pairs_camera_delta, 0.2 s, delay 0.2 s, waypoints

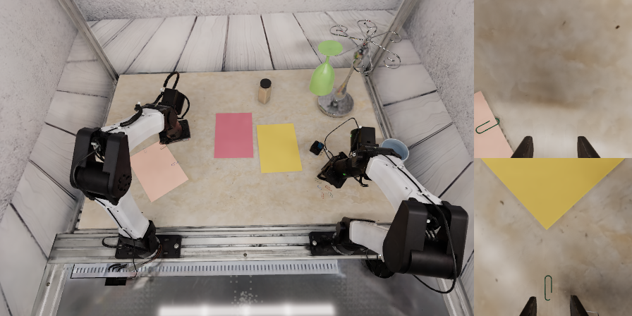R 291 52 840, -31 20 93, 63 -68 36, 28. L -216 -77 926, -4 16 99, 98 -20 7, 34. Camera 825, -2 -47 -88

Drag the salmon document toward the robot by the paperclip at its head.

R: position x=+1 y=-3 z=-2 rotation rx=+0.3 ry=-0.1 rz=-0.5 grip=+1 | L: position x=-57 y=+5 z=-10 rotation rx=+1.7 ry=-5.3 rz=-10.3
